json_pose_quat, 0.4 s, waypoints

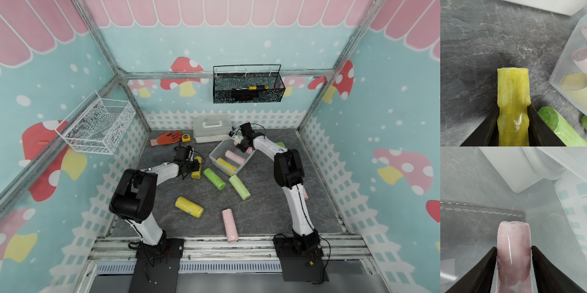R 571 -106 32, 53 12 -84, 74 -56 38, 55. L 406 182 33, 50 -29 -82, -4 -95 32, 36. Camera -54 42 797, 62 -1 -78, -1 -100 0
{"right": {"position": [0.571, -0.106, 0.032], "rotation": [0.076, 0.839, 0.464, 0.273], "gripper": 0.055}, "left": {"position": [0.406, 0.182, 0.033], "rotation": [0.160, 0.952, 0.024, 0.258], "gripper": 0.036}}

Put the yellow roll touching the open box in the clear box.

{"right": {"position": [0.565, -0.108, 0.068], "rotation": [0.084, 0.843, 0.456, 0.272], "gripper": 0.058}, "left": {"position": [0.387, 0.194, 0.090], "rotation": [0.150, 0.956, 0.063, 0.243], "gripper": 0.024}}
